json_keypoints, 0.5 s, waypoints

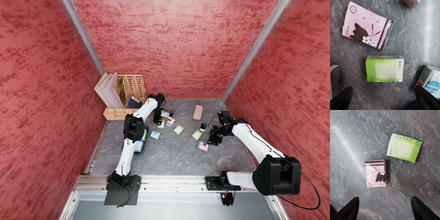R 251 -261 119, 11 23 -97, 88 -48 -2, 72. L 431 92 76, -3 -16 -99, -99 12 1, 88. Camera -50 58 797, 63 -1 -77, 0 -100 1
{"right": {"points": [238.5, -288.3, 235.3, 210.6, -239.2, 119.9, 291.5, -282.9, 118.4]}, "left": {"points": [434.2, 110.9, 194.5, 376.8, 98.4, 76.6, 484.4, 85.3, 75.5]}}

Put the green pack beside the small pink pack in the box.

{"right": {"points": [201.6, -296.8, 184.4, 180.4, -231.9, 75.7, 262.8, -271.2, 74.6]}, "left": {"points": [429.3, 102.0, 144.4, 371.8, 89.1, 26.5, 480.1, 75.9, 25.6]}}
